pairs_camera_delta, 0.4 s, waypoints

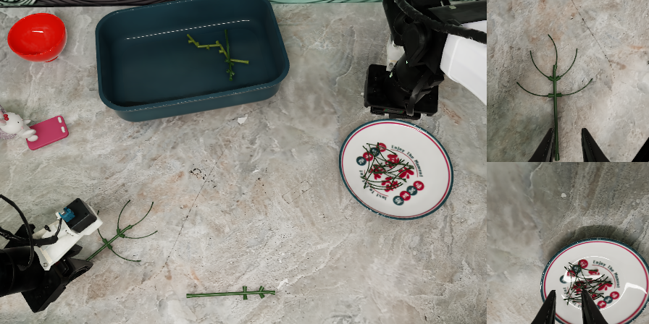R 231 -84 719, 0 25 97, 99 14 -4, 27. L -246 146 656, 40 8 91, 64 69 -34, 29. Camera 716, -1 -45 -89

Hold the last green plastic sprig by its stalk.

R: position x=+17 y=+33 z=-5 rotation rx=-6.8 ry=+1.9 rz=+0.3 grip=-1 | L: position x=-13 y=+2 z=-2 rotation rx=-0.8 ry=+0.9 rz=-0.3 grip=+1
